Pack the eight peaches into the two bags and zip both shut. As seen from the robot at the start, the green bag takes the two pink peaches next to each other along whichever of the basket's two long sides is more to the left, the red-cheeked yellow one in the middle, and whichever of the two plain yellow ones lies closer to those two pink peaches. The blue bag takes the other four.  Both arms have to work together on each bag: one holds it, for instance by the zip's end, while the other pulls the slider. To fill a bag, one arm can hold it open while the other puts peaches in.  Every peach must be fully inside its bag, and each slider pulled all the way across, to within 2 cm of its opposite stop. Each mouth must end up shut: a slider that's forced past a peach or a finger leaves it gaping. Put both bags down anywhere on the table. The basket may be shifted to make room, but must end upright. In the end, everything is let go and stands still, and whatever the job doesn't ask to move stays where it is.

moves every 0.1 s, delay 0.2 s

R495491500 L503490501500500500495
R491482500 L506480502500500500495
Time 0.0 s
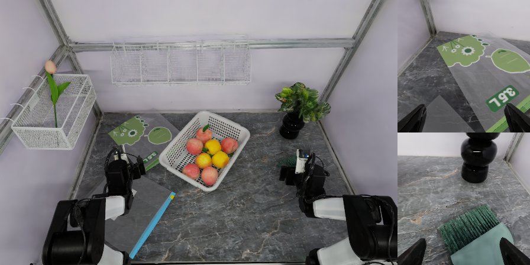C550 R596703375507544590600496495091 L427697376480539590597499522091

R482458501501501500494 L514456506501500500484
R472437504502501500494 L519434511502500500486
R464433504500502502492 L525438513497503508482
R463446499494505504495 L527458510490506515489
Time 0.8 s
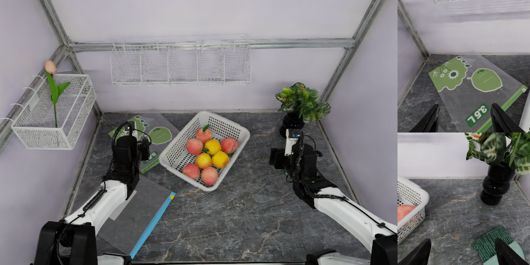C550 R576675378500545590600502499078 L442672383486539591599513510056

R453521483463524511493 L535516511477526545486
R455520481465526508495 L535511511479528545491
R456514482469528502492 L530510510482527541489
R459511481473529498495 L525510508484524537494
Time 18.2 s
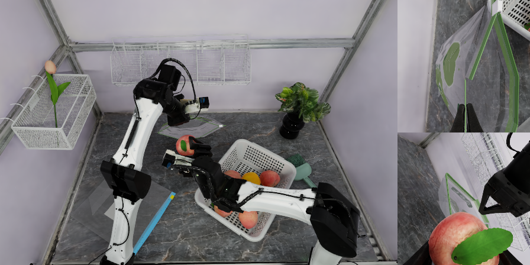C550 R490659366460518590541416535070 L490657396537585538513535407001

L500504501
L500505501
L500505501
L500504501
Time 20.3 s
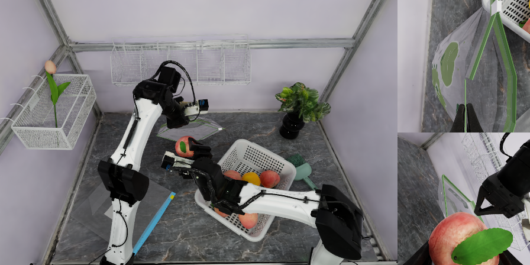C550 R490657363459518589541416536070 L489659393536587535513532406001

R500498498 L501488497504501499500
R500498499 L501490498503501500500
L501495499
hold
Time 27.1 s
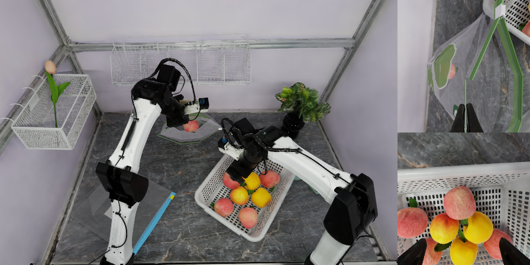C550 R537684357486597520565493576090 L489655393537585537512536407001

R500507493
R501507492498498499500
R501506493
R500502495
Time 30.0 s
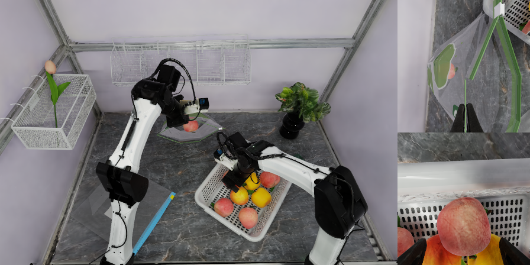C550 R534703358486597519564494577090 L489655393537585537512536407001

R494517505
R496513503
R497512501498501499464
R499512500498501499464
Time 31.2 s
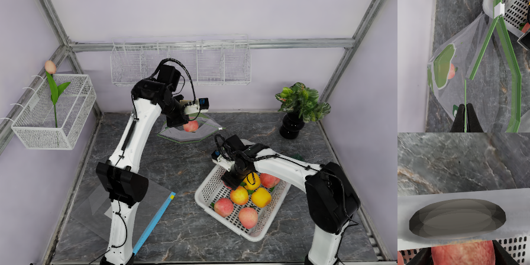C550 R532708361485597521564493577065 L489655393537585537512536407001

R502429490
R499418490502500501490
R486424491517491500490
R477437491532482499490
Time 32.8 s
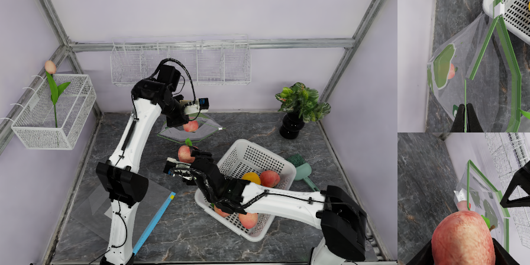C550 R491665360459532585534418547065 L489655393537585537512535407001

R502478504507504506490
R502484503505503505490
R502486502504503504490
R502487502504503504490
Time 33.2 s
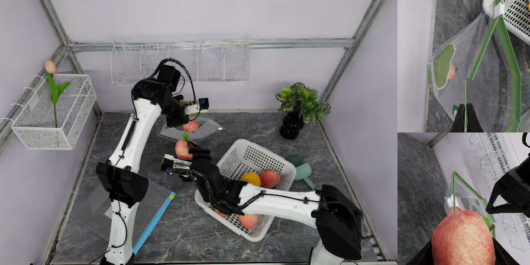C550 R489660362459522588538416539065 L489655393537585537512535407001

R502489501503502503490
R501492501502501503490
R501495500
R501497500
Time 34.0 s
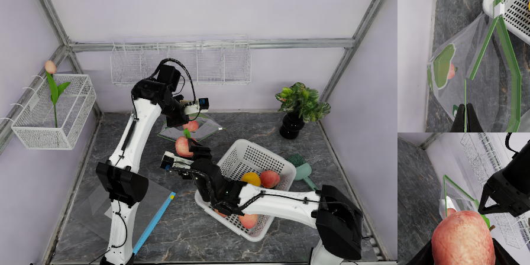C550 R490657362460518590542416535065 L489655393537585537512535407001

R501500514
R500502530
R499503545
R497511546499500500490
R495517536499498500490
R493524522497497500490
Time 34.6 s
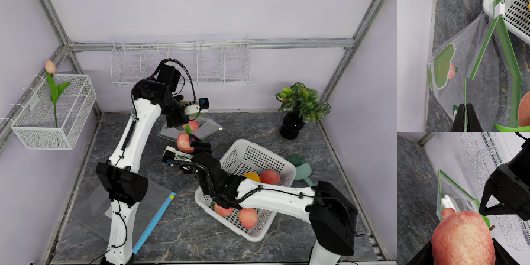C550 R491659370462519590542416535065 L489655393537585537512535407001

R491527516497497499490
R492526518495497499490
R494524522493498499490
R496521527491499499490
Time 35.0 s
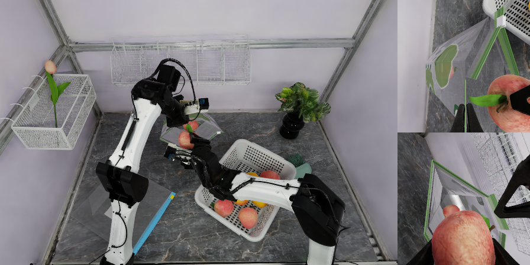C550 R490668377462523589539416538065 L489655393537585537512535407001

R497521528490499499490
R497523524489499498490
R498527520489499497490
R498524514490499497490
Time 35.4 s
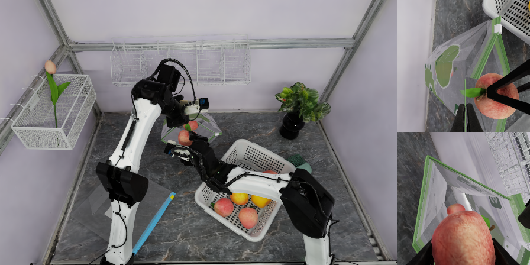C550 R489673384462528588538418543065 L489655393537585537512535407001

R499520511492499498490
R499513507494499499490
R500509506495500500490
R500507506496500500522
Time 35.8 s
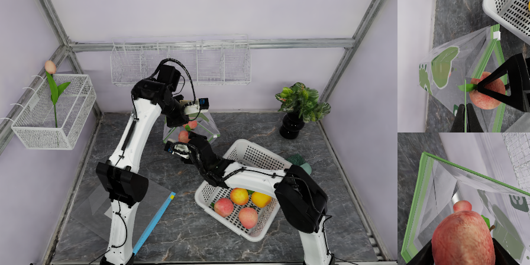C550 R489678387462535586535420548065 L489655393537585537512535407001

R500506506497500500522
R500506506497500500516
R500506506497500500500
R501506505
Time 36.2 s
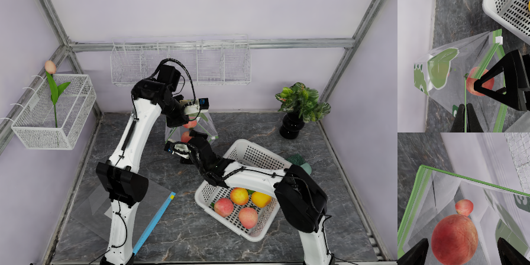C550 R488679387462536585535420549086 L489655393537585537512535407001

R501505503
R503500495
R504495487
R511487473
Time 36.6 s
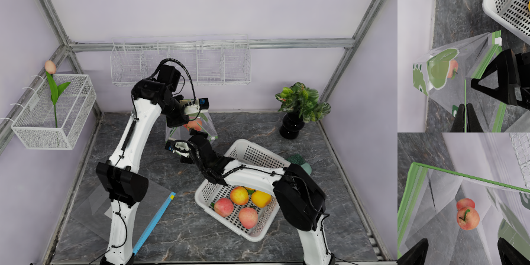C550 R489680389462538585535421551086 L489655393537585537512535407001

R519478460
R524462446
R523449440503500503500
R531455447499497493500
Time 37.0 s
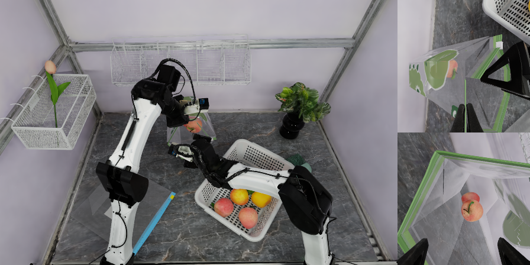C550 R493681383463542583533422553086 L489655393537585537512535407001

R539471457495494480500
R550493470487487466500
R555510475480480455500
R558515479473474454500
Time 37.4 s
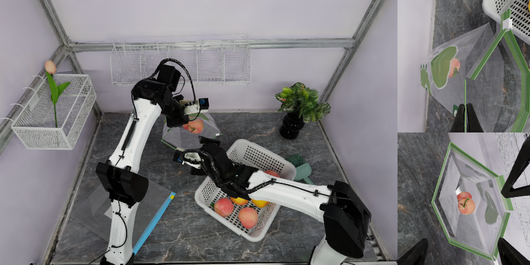C550 R498667369461542582530422554086 L489655393537585537512535407001

R560516475469469456500
R559521468464465463500
R557530463459462467500
R556536459455461475500
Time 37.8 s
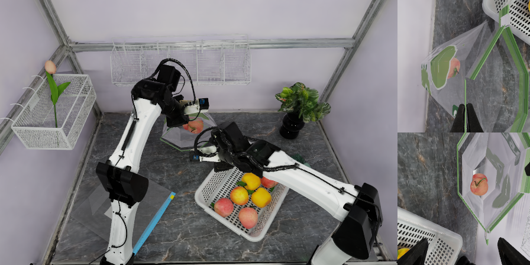C550 R517664368470572562487432572086 L489655393537585537512535407001

R554532456453462483500
R545532449456467491500
R536532444460472496500
R522535442468479498500
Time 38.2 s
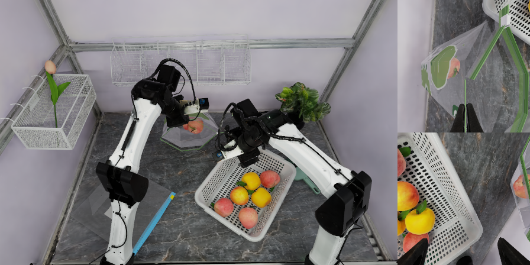C550 R534671366478595522454469583086 L489655393537585537512535407001

R511535445475485498500
R505530455482490498500
R503520467488493499500
R499507478494494500500
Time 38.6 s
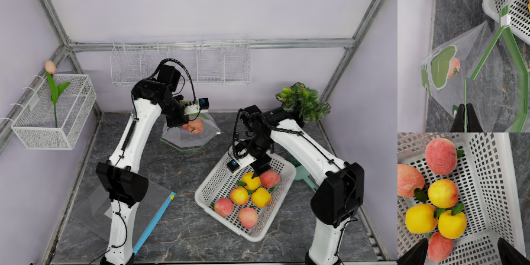C550 R542682355480598491441495581086 L489655393537585537512535407001

R498501482496494501500
R498499483497495501500
R499499483496495501500
R500499483496495501500
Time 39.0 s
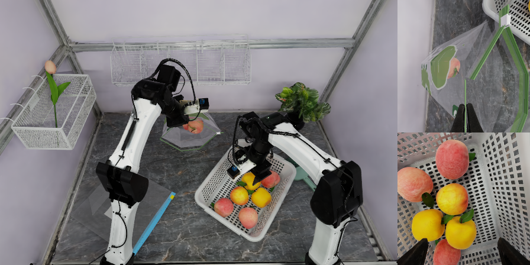C550 R543686352481597486440500580086 L489655393537585537512535407001

R500498483496495501500
R500497485497496500500
R501495488498497500500
R501495493
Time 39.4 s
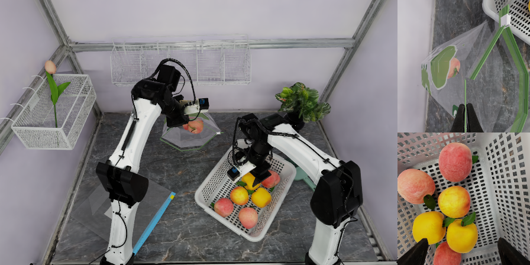C550 R542687350481597484438501579086 L489655393537585537512535407001

R502497496
R502500499
hold
hold
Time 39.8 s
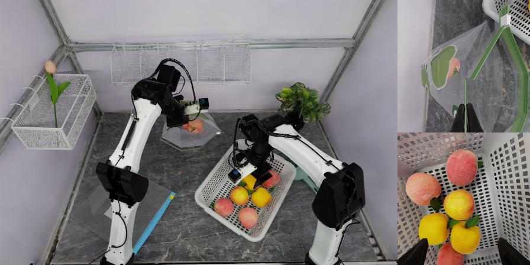C550 R542685348481597483436501577086 L489655393537585537512535407001

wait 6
R499511498
R499521495
R497534492
R493538494503500502500
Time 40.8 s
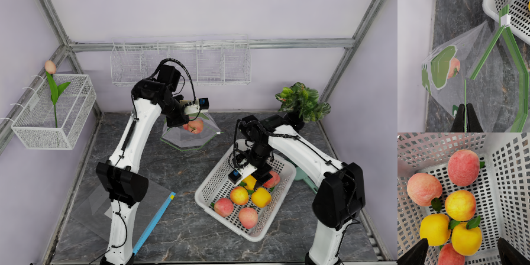C550 R543687347482596481436503577086 L489655393537585537512535407001

R487535498505500503500
R484532502506501504500
R483527506507502504500
R484526505506502504500
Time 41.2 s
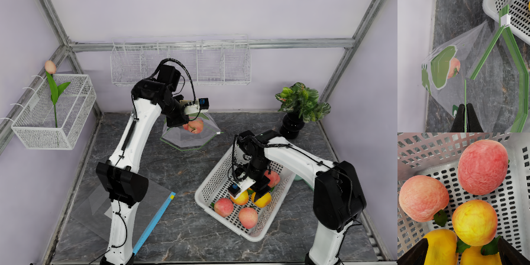C550 R544701342485596477435508576086 L489655393537585537512535407001

R487520506505502503500
R488514505503501503500
R490508506502501502500
R492506504
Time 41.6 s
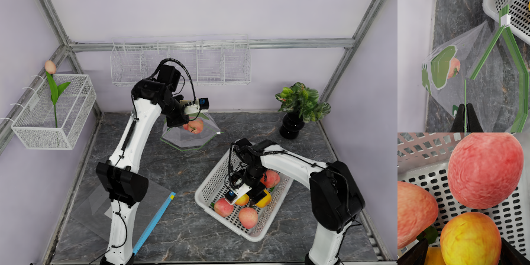C550 R541708341483597481436504577086 L489655393537585537512535407001

R494506501500501501462
R495506500500501500462
R495506500499501500480
R496505500499501500484
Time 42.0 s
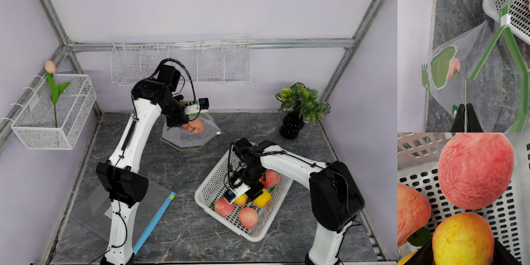C550 R540709343481597483436501577067 L489655393537585537512535407001

R497504500499500500484
R498503500500500500484
R499494501
R501486502
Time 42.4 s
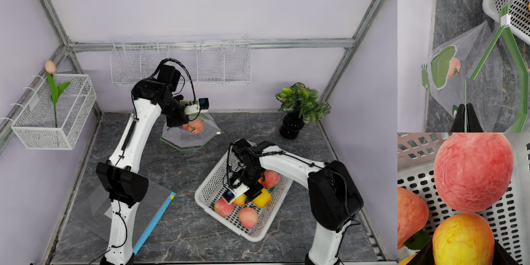C550 R540709343482597483437502577065 L489655393537585537512535407001

R504466506
R506447509
R499439513510502500490
R492441511519503498490
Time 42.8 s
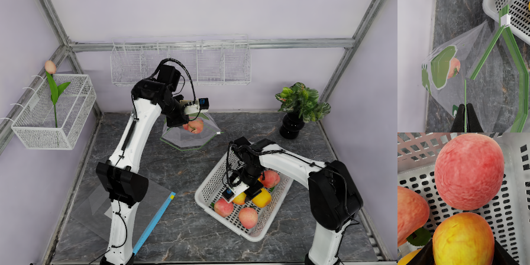C550 R540708343482597482437502577065 L489655393537585537512535407001

R482447510529508498490
R469446514539512500490
R461446523545518507490
R461449531547523513490
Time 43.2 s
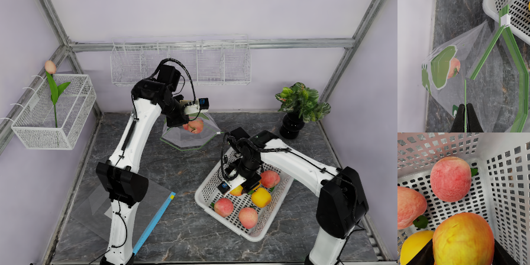C550 R533692345482598498437490577065 L489655393537585537512535407001

R461450537545527520490
R458446541545529527490
R455439542544530535490
R454432541543531542490
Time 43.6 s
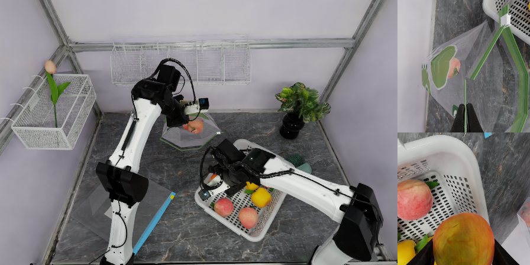C550 R518684347476590536449456574065 L489655393537585537512535407001

R454425541540530549490
R455419540537530555490
R461422537531527555490
R467431532525524552490
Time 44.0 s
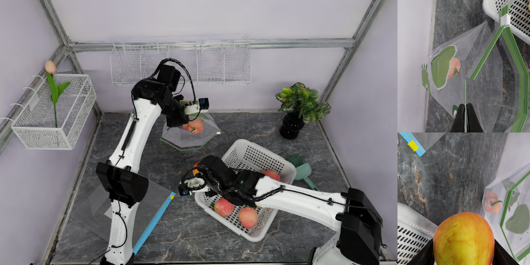C550 R502676352463563568482423561065 L489655393537585537512535407001

R480443525519519542490
R490448520515515535490
R500454515511512525490
R505460512509510519490
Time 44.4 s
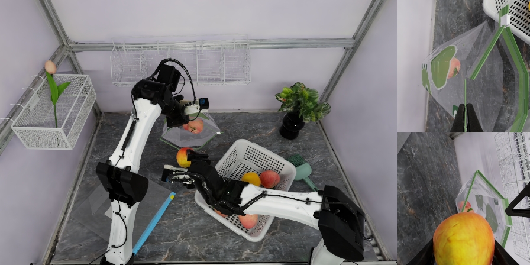C550 R489667359457534584522414546065 L489655393537585537512535407001

R507466509507508514490
R507470508506507511490
R507473508506506509490
R507474507506506509490
